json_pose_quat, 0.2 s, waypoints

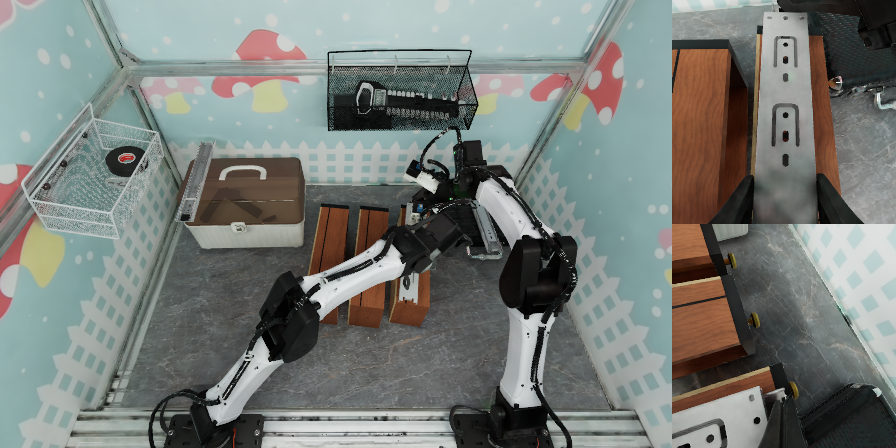R 533 -174 165, 42 53 -74, 87 -46 16, 0. L 374 -137 155, 64 -15 -75, -19 -98 4, 41. Camera -127 57 873, 63 -1 -78, 0 -100 1
{"right": {"position": [0.533, -0.174, 0.165], "rotation": [0.118, -0.782, -0.506, -0.344], "gripper": 0.000}, "left": {"position": [0.374, -0.137, 0.155], "rotation": [0.053, 0.932, -0.081, 0.349], "gripper": 0.041}}

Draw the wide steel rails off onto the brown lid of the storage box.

{"right": {"position": [0.540, -0.169, 0.164], "rotation": [0.117, -0.778, -0.508, -0.350]}, "left": {"position": [0.374, -0.132, 0.134], "rotation": [0.027, 0.938, -0.075, 0.338], "gripper": 0.000}}
